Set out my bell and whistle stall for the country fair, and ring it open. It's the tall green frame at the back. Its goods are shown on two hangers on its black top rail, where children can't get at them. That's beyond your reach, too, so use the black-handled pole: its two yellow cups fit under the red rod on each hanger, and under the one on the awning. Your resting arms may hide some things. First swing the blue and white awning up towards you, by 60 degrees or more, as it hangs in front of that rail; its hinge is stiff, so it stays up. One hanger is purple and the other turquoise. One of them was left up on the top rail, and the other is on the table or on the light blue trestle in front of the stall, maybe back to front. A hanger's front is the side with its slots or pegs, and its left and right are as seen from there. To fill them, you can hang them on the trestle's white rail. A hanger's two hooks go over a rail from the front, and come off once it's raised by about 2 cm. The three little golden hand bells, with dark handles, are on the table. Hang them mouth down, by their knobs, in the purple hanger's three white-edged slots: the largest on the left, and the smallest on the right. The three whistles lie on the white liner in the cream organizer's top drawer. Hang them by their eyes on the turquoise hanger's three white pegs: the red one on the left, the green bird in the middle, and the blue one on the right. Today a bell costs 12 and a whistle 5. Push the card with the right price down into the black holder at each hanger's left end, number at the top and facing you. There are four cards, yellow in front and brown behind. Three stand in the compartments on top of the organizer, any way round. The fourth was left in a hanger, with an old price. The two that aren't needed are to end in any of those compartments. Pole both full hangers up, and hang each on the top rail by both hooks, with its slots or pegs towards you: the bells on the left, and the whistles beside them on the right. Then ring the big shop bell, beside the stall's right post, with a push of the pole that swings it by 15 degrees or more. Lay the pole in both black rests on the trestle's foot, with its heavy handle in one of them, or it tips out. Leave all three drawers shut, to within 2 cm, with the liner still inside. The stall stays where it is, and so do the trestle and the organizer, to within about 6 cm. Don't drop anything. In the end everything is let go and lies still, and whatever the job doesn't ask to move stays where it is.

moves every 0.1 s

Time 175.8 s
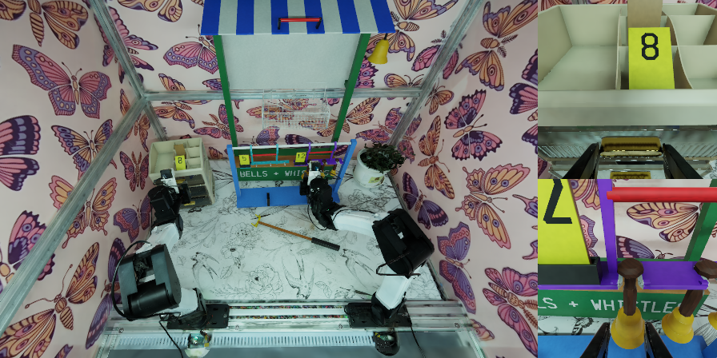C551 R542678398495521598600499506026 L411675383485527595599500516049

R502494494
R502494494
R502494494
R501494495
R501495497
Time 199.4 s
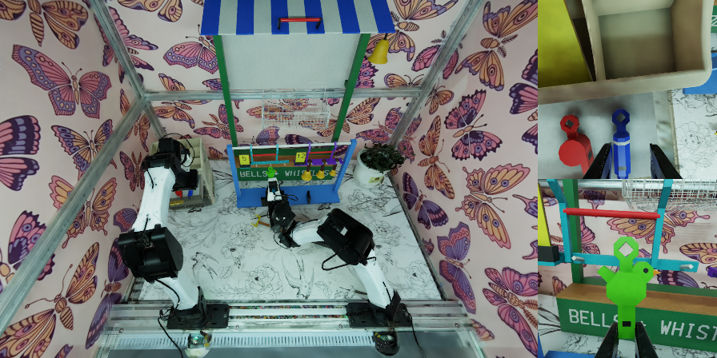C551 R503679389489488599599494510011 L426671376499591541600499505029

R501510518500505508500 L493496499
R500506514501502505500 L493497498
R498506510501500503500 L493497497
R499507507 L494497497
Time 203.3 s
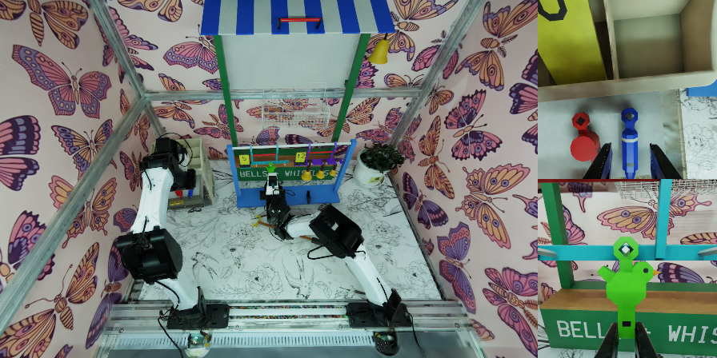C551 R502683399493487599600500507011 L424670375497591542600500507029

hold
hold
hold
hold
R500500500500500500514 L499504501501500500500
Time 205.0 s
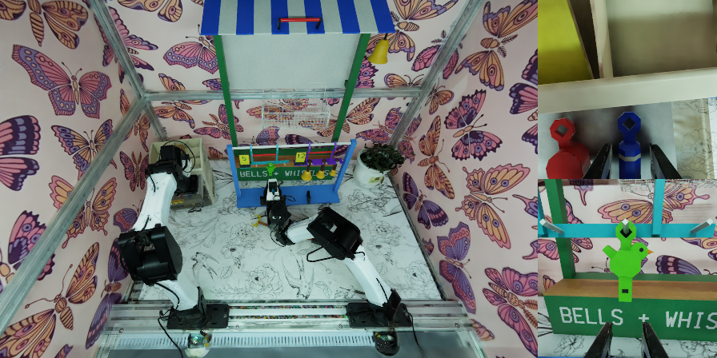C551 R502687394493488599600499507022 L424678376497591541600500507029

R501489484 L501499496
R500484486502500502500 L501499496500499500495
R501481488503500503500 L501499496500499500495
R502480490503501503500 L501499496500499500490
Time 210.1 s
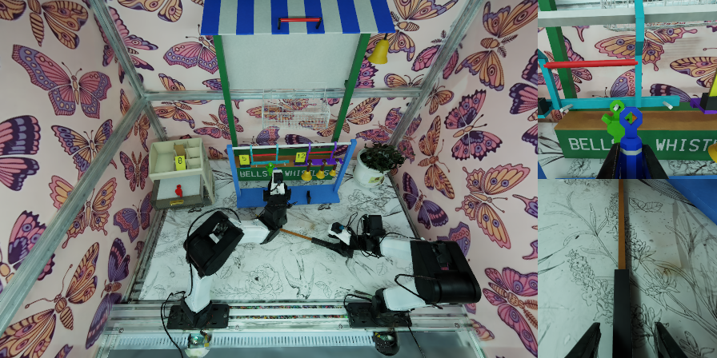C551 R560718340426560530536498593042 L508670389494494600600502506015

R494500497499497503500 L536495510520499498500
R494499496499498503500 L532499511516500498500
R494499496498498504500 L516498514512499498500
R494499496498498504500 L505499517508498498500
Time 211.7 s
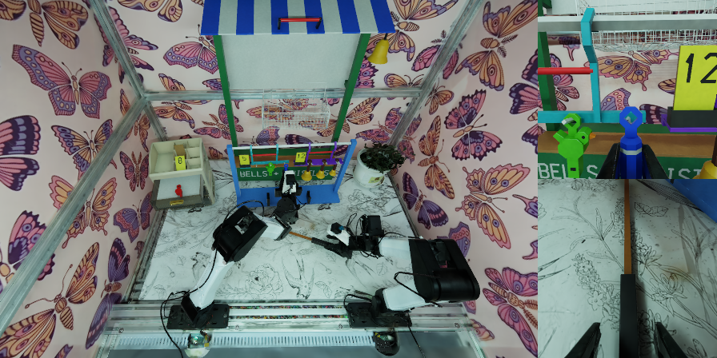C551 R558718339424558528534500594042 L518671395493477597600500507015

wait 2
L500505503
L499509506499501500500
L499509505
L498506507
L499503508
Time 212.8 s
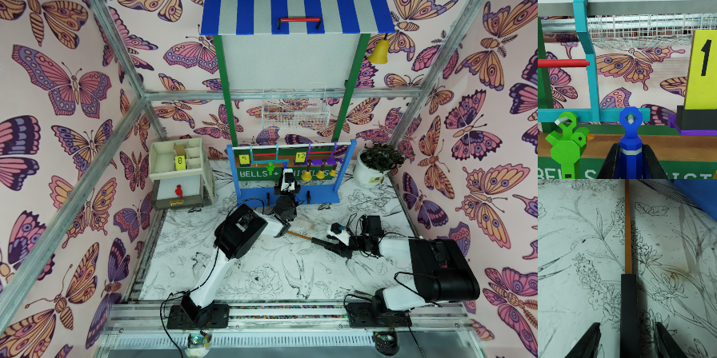C551 R558718339424559528534500594042 L517673399494476597600500507015

L500505507
L500505505
L501505503
L501505502
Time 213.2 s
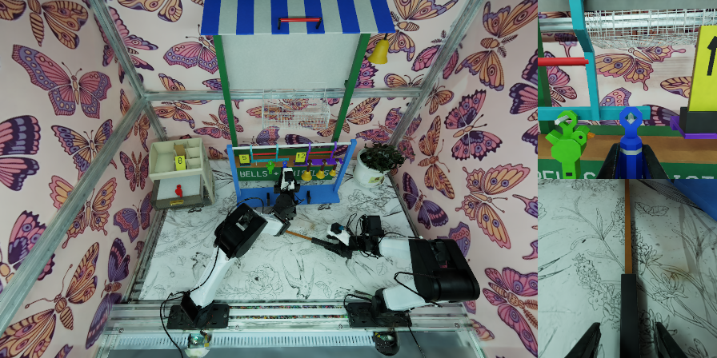C551 R558718339424559528534500594042 L517673400494476597600500506015

L501505502
L500504501
L500504501
L500502501
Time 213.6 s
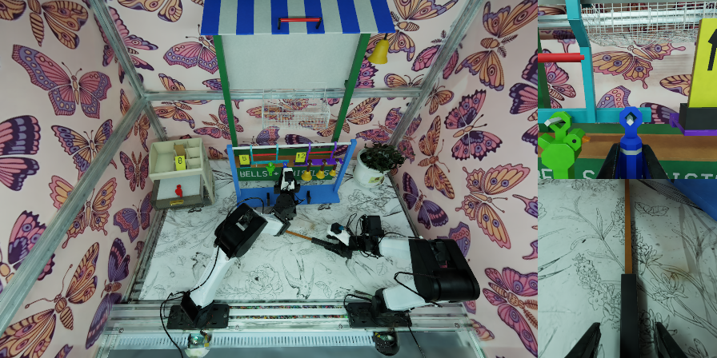C551 R558718339424559528534500594042 L517674401494477597600500506015

hold
hold
hold
hold
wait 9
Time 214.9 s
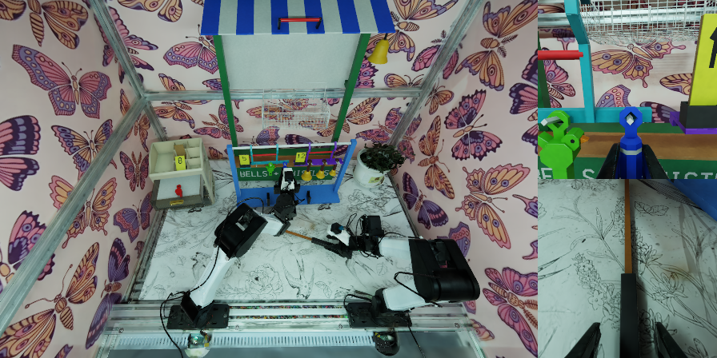C551 R558718339424559528535500594042 L517674401494478597600500506015

L500500500501500500514
L500500500501500500511
L500500500501500500507
hold
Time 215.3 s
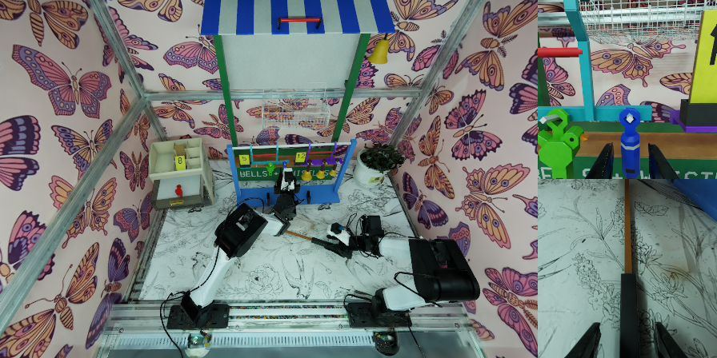C551 R558718339424559528535500594042 L517675401494478597600500506026

L499498499
hold
L500499493
L500500486501499499500
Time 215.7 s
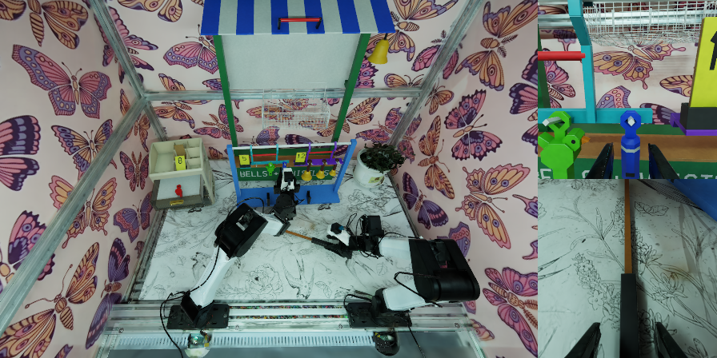C551 R558718339424559528535500594042 L517674401494476597600499506026

L502507479499500500500
L502515474496500501500
L495516476491500501500
L486510480488499500500
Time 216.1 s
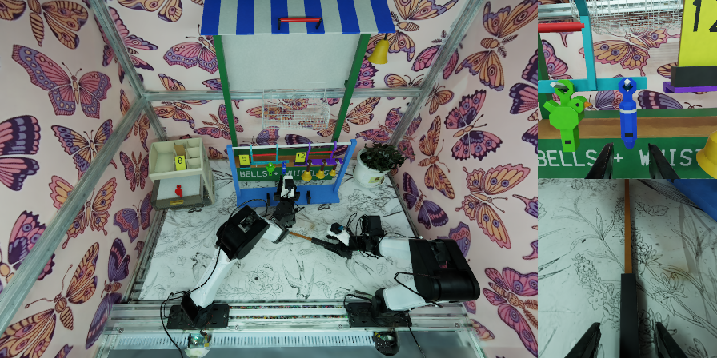C551 R558718339424559528535500594042 L517680396496480598600503504026

L468496484485497497500
L458484485483496495500
L451482487482495494500
L450488489481495495500
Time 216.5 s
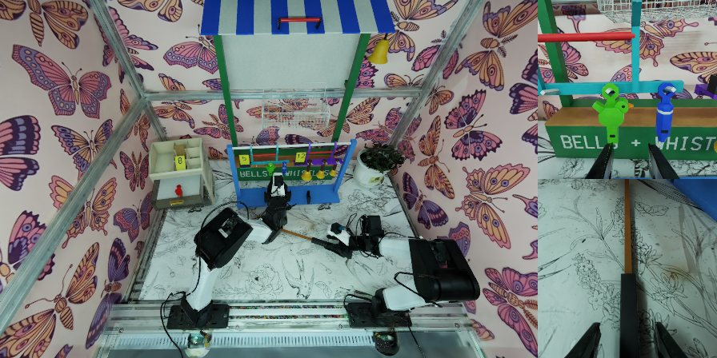C551 R558718339424559528535500594042 L505675391494496600600500506026

L454499488479496497512
L458507486477498499512
L459508484476499499507
L459506483477499499500
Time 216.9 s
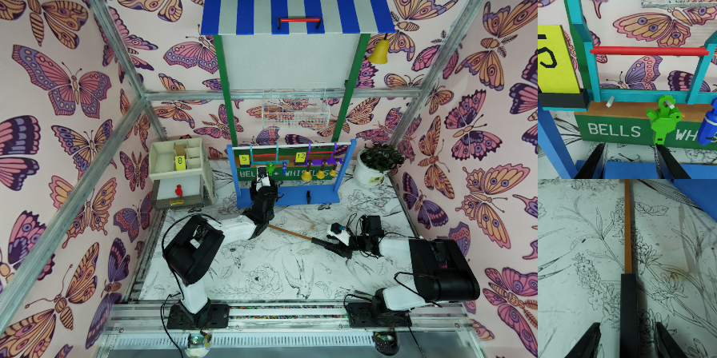C551 R558718339424559528535500594042 L492671389491513599599498510038

L458506482477499499500
L458507480476499499500
L457507479475499499500
L457501479475499498500
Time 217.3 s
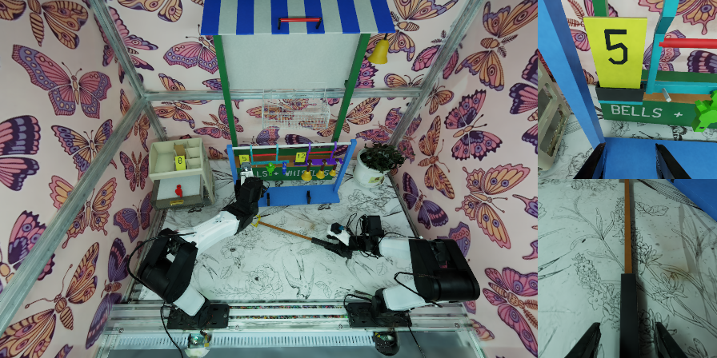C551 R558718339424559528535500594042 L478671386489534594599499512038

L456495478476499497500
L455493477476499496500
L453494474474499496500
L452496472473499497500
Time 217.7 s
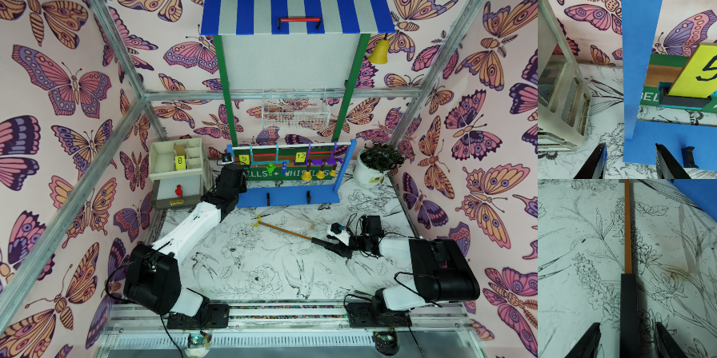C551 R558718339424559528535500594042 L463667384488553584599497515038

L449497469472499496500
L447498466471500496500
L445499465469500496500
L445500465468501497500
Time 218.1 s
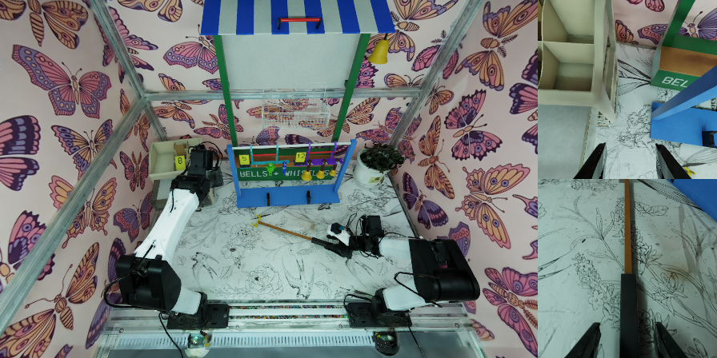C551 R558718339424559528535500594042 L443661380488571570598495522038

L444508467467501497500
L442516467465500496500
L446518471469500496500
L452516475473500496500
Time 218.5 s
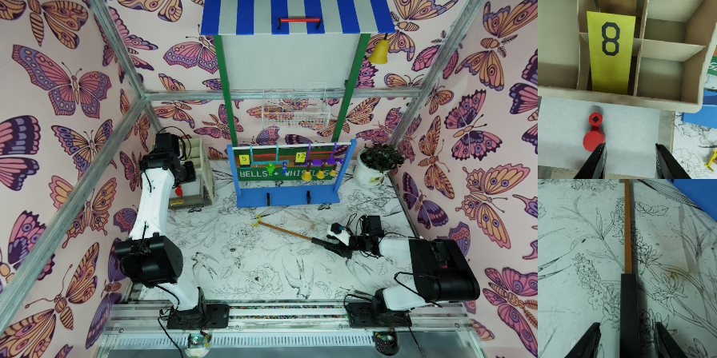C551 R558718339424559528535500594042 L420662378487587548596498528038

L467516480480501497500
L477515485485501498500
L491519484488502498500
L500521483491502498500
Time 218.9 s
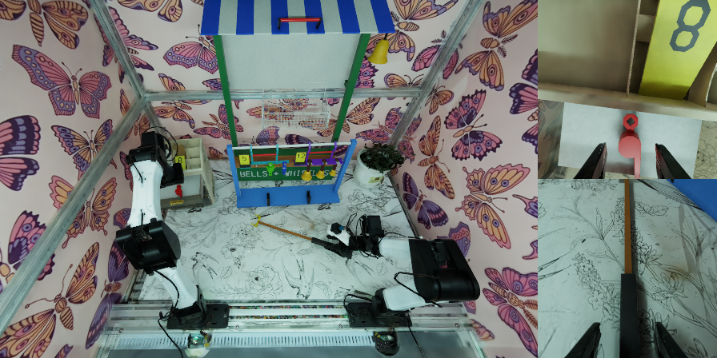C551 R558718339424559528535500594042 L411667376489592537596499529038

L503515484493501499500
L504511486495501500500
L502500490
L502499491
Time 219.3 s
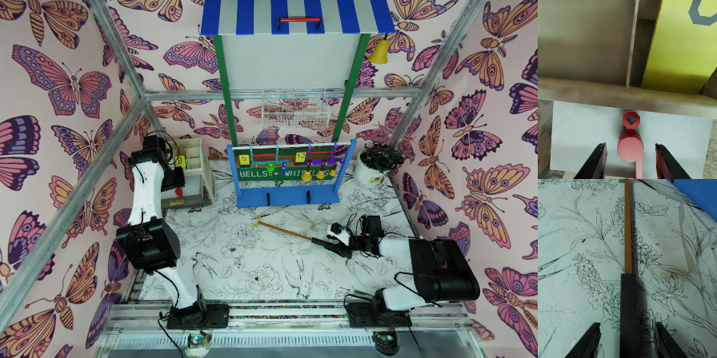C551 R558718339424559528535500594042 L412671375491594533596499528038

L502498491
L502498490
L502497491
L501495493
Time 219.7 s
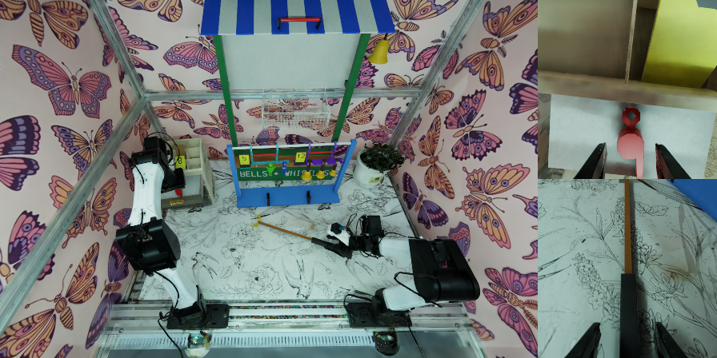C551 R558718339424559528535500594042 L412671374491594533596499528038

L500495495
L500498496
L500501497
L500502499
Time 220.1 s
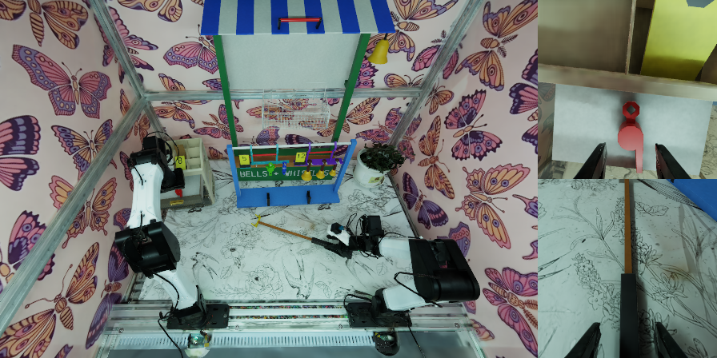C551 R558718339424559528535500594042 L412670373491594533596500528038

hold
hold
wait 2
L500505503
L501509505501501500500
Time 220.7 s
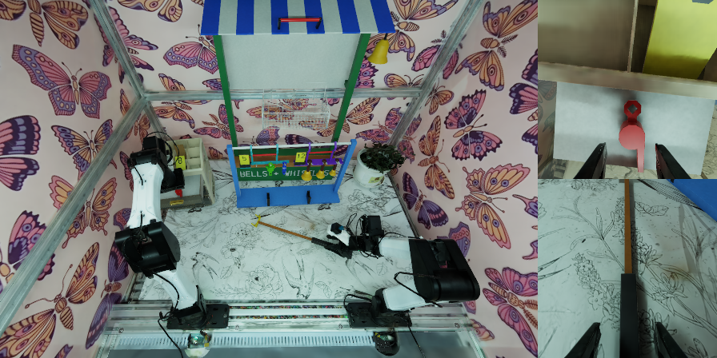C551 R558718339424559528535500594042 L412670372490594533596500528038

L501512505
L500513505
L500508506
L500505506503501500500
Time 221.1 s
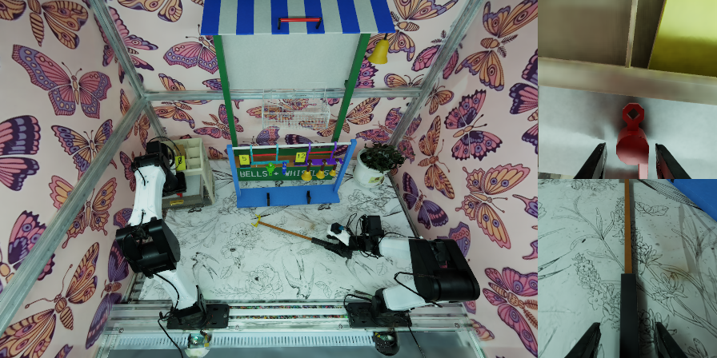C551 R558718339424559528535500594042 L412676372491595530596500528038

L500502505503501500500
L501502504
L501502504
L501500503
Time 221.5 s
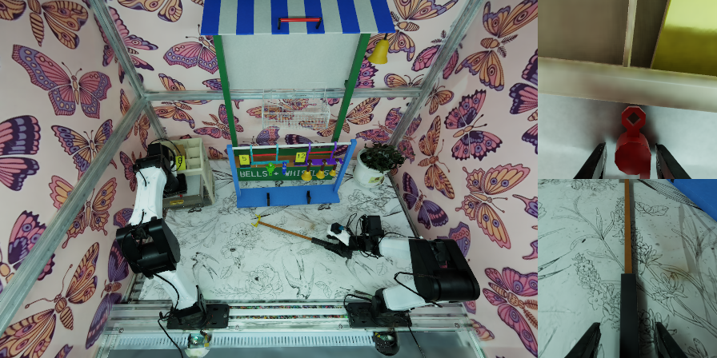C551 R558718339424559528535500594042 L412678372491595530596500528038

L500497504
L501497504502500500495
L501497504502500500495
L501497504502500500490
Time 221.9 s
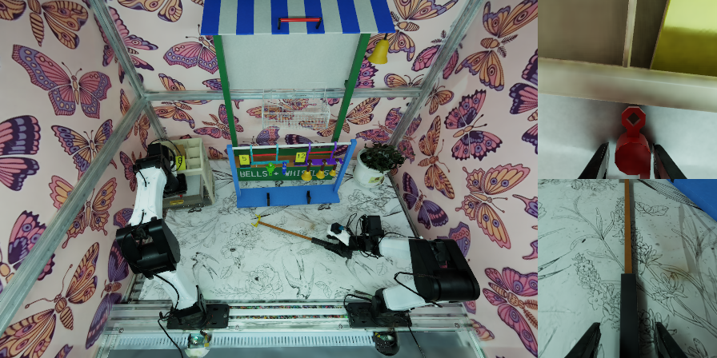C551 R558718339424559528535500594042 L412678372491595530596500528032

L501497504502500500490
L501497503502500500490
L501498502501500500490
L501498502501500500490
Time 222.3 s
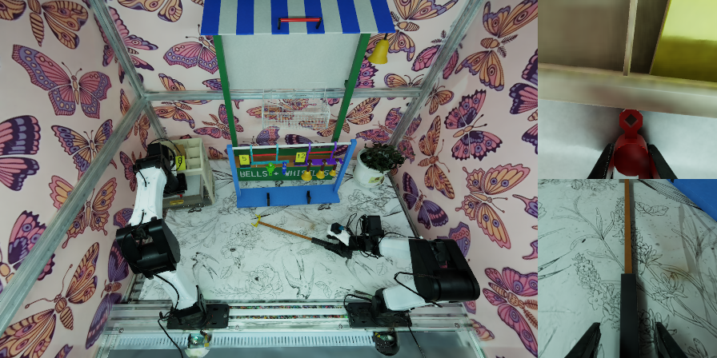C551 R558718339424559528535500594042 L412678373491595531596500528024

L501498501501500500495
L501498501501500500495
L501499501501500500495
L500499500500500500505
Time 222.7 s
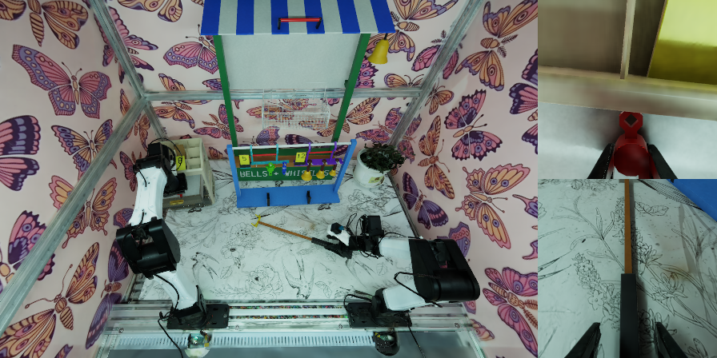C551 R558718339424559528535500594042 L412678373491594532596500528024

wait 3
L501491496498500499500
L502482492497500499500
L501466502502499500500
L501459512507498502500
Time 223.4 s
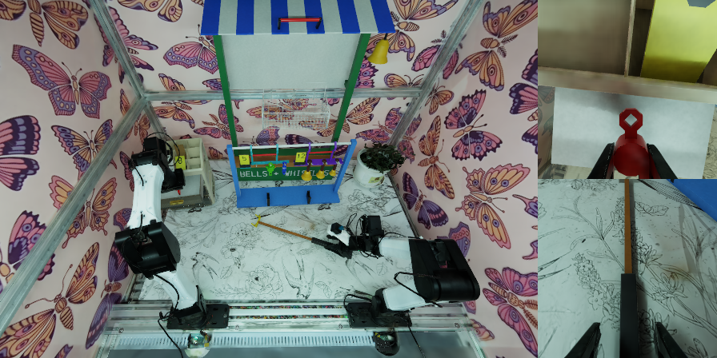C551 R558718339424559528535500594042 L412671373490593534596500528024

L514463516514499503500
L526474516517499503500
L541484513521501504500
L547481514528501505500
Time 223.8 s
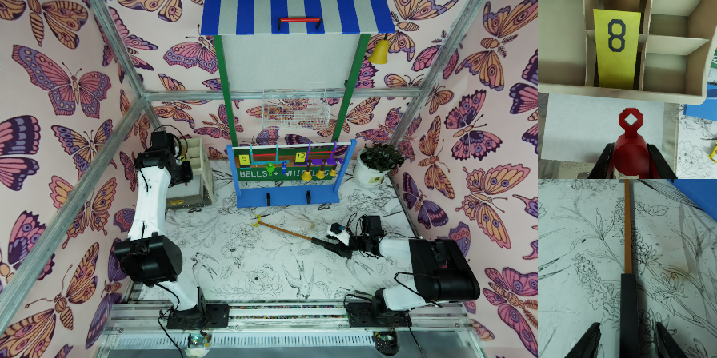C551 R558718339424559528535500594042 L424660376489585551597499524024

L548481517532500505500
L545480522534499505500
L540484525534498505500
L538488526533498504500
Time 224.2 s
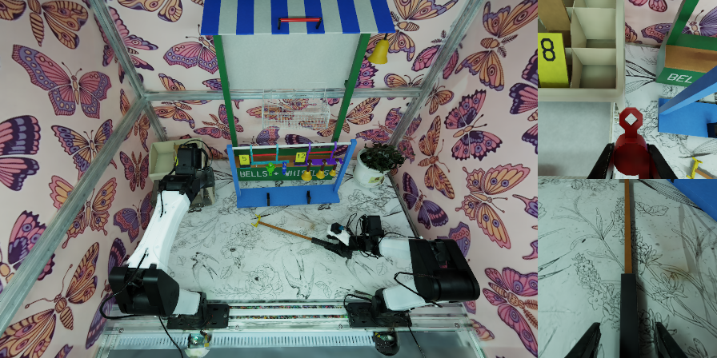C551 R558718339424559528535500594042 L442658377489567573599498517024

L536490524532497504500
L535488523532497503500
L532487521531497502500
L530487519530497501500
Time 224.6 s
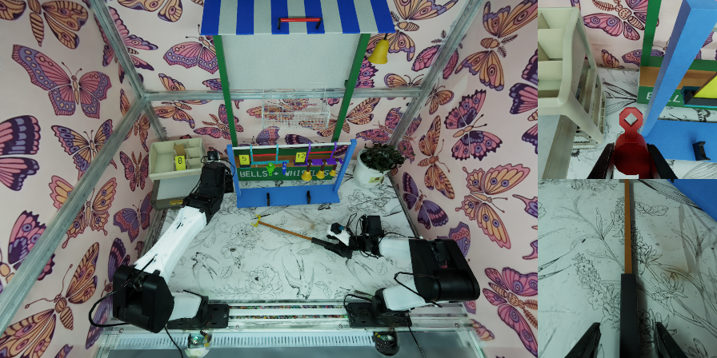C551 R558718339424559528535500594042 L455661380490550586599499512024

L528487517529497501500
L528489515528498501500
L527492514527498502500
L526498514524498502500
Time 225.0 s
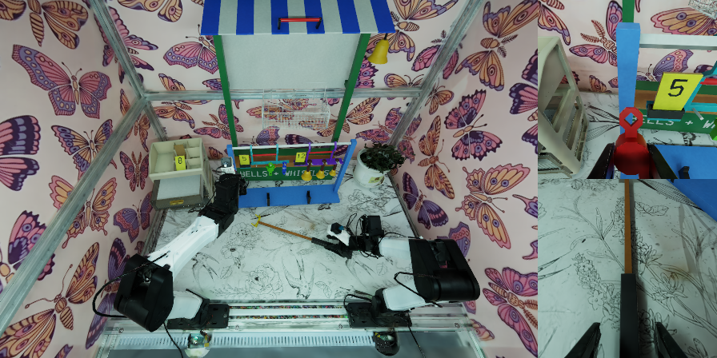C551 R558718339424559528535500594042 L468661383492526596600497509024

L525501512523498503500
L524500511522498502500
L523499509522498502500
L522500507521498502500
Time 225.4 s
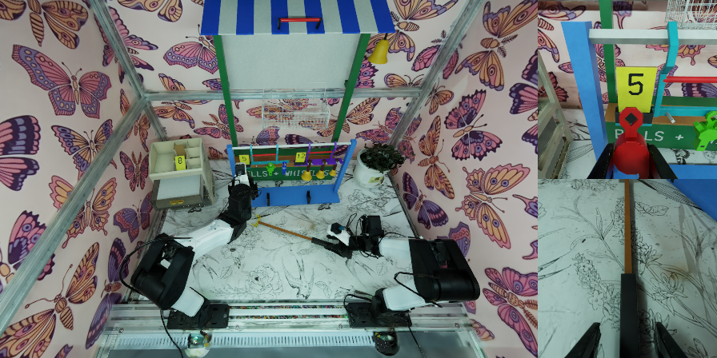C551 R558718339424559528535500594042 L477664386493509599600498507024

L523504506520499502500
L523508505518500503500
L522513507515500503500
L520518509511500504500
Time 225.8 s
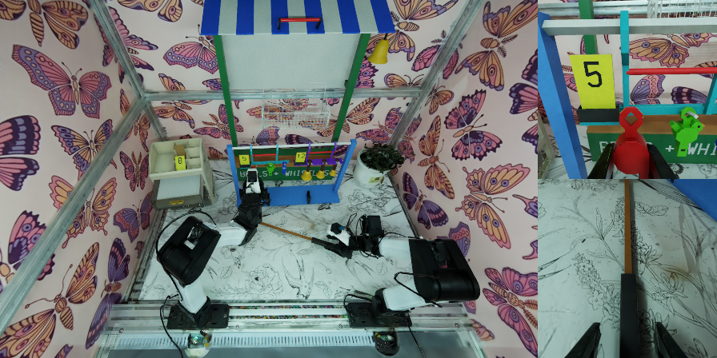C551 R558718339424559528535500594042 L486669388495495600600501505024

L510513514508499502500
L501505518507498501500
L497496514506498499500
L497496509505498500500
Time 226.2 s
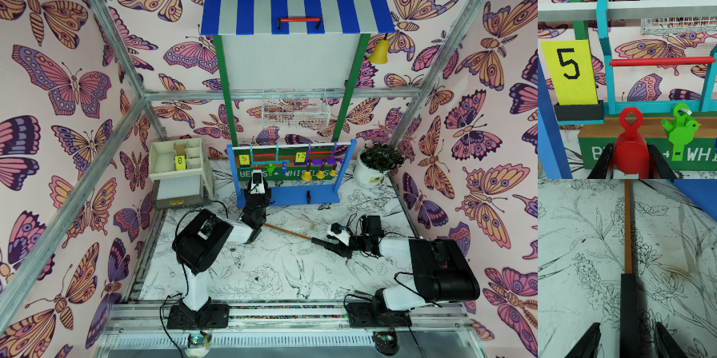C551 R558718339424559528535500594042 L489671391495490599600502505024

L496502506
L497506505
L497508505
L497508505
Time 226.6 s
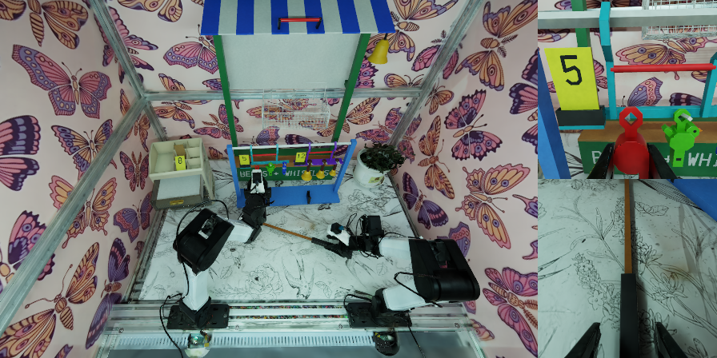C551 R558718339424559528535500594042 L489671392494488599600501506024

L497507504
L498503503
hold
hold
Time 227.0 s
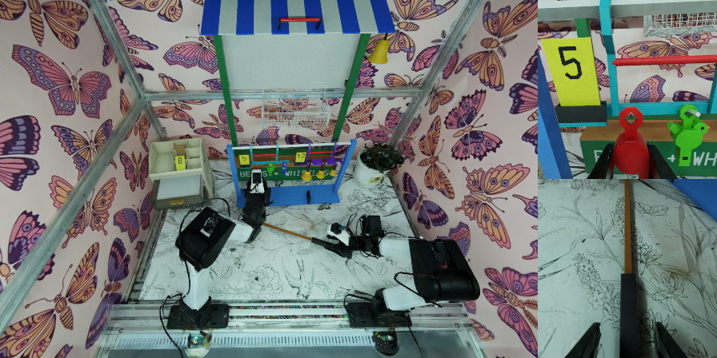C551 R558718339424559528535500594042 L488672393494488599600502507024

hold
hold
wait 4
L500504504
L500507508499502500500
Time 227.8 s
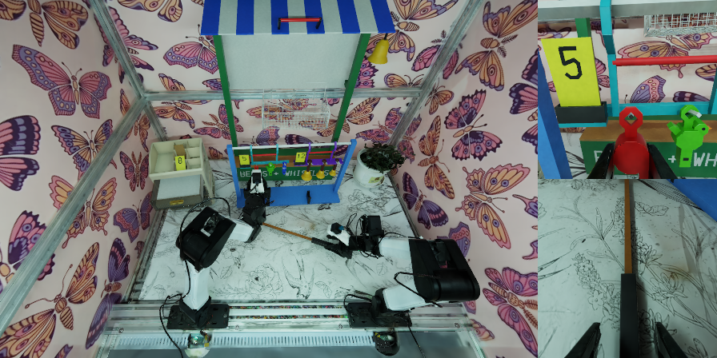C551 R558718339424559528535500594042 L488672393493488599600503507024

L501506507
L501504507
L503501507
L504501509
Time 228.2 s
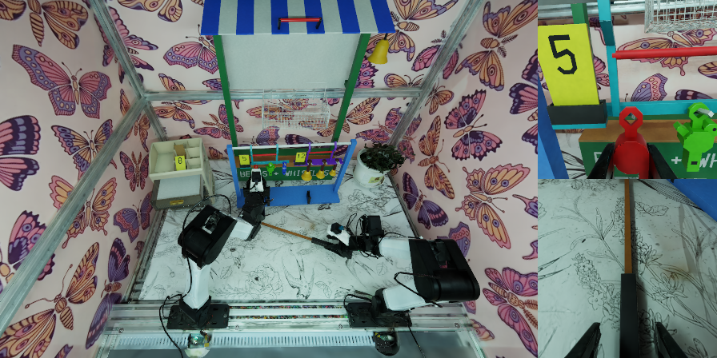C551 R558718339424559528535500594042 L487674395494488599600503507024

L503502509
L502503509
L501504509499501499500
L501504506
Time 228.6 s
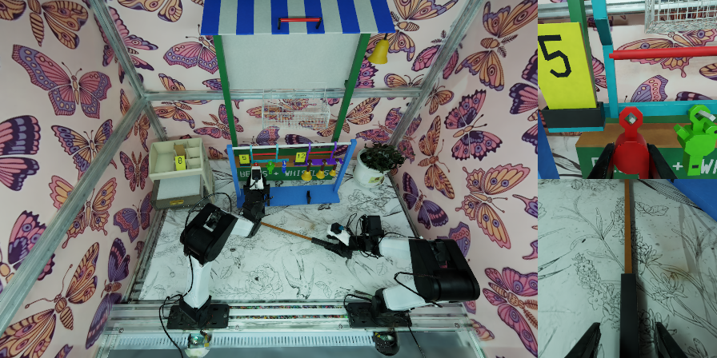C551 R558718339424559528535500594042 L487674399494487599600503507024

L501504503
L502503501
L502503501
L502503501
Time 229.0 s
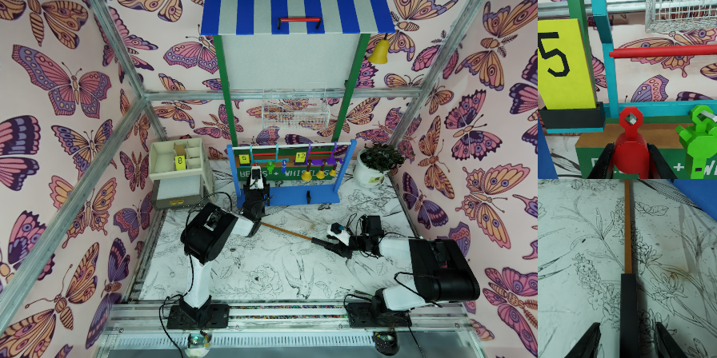C551 R558718339424559528535500594042 L487674399494488599600503507024

L502503501
L502502501
L501502500
hold
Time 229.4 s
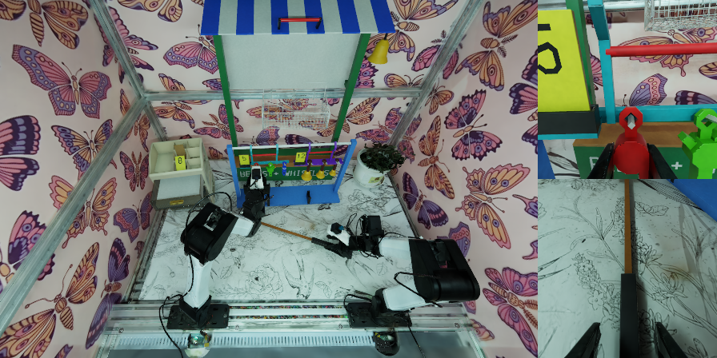C551 R558718339424559528535500594042 L487674399494488599600502506024

hold
hold
hold
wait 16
L500500500500499501514
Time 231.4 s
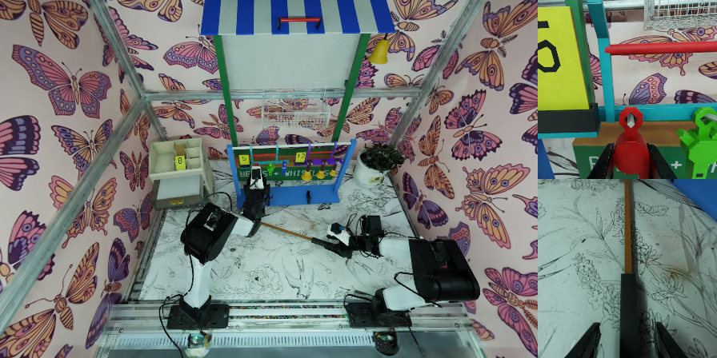C551 R558718339424559528535500594042 L487675399495489599600502506026

L500500500501499501511
L500500500501499500507
hold
hold
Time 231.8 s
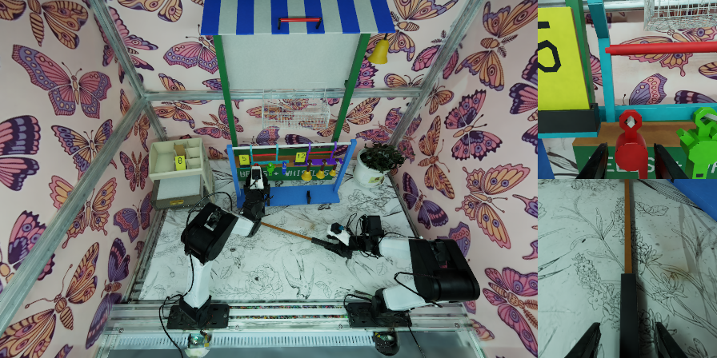C551 R558718339424559528535500594042 L487675399495488599600502506035

hold
L500499493
L501497486501499499500
L501501477
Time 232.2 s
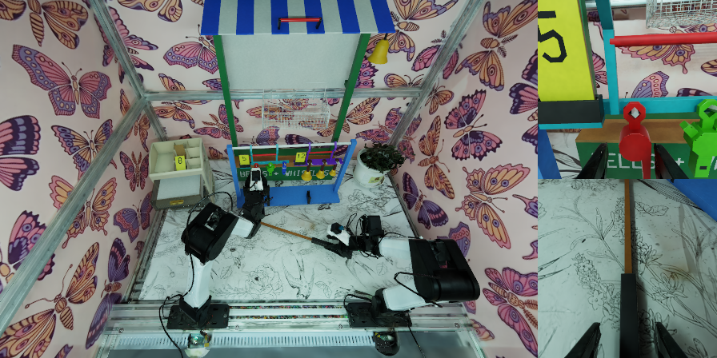C551 R558718339424559528535500594042 L487677398493489599600503507035

L503501470500501499500
L492497464498501498500
L479491462497500497500
L461487454496498496500
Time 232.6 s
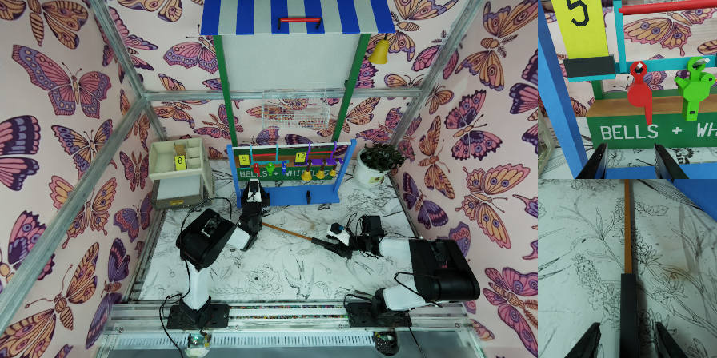C551 R558718339424559528535500594042 L484681386495495600600506505035

L452492448493498496500
L446501447490499497530
L445505451489499498530
L451509458488501498517
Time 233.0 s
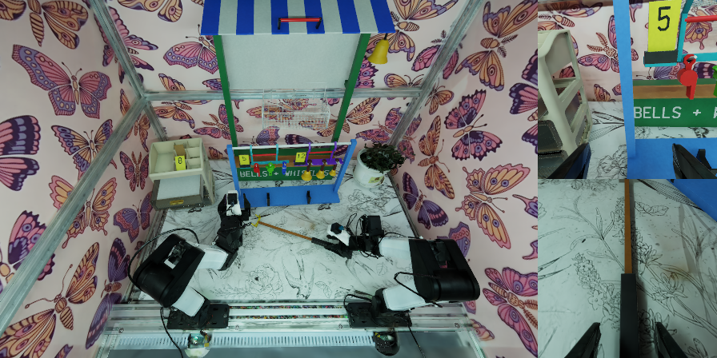C551 R558718339424559528535500594042 L465679369490502600599505510065

L458514462487503498500
L463516467486504498500
L465519469485506498500
L465517473486506498500
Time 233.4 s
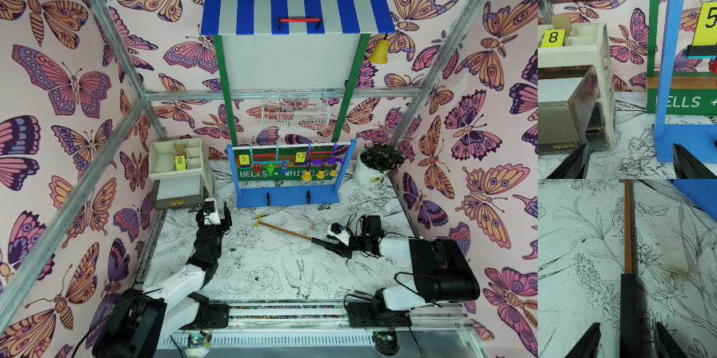C551 R558718339424559528535500594042 L448677358488508599599503512065

L464517475487506497500
L466517481488506497500
L469517485488507498500
L467514493489506498500
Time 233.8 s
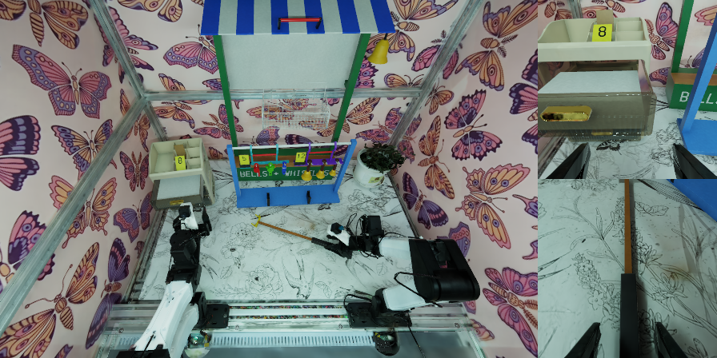C551 R558718339424559528535500594042 L431677352483514598599501517065

L464509498490505498500
L464497510494503499500
L465488520497502499500
L480487533500504500500
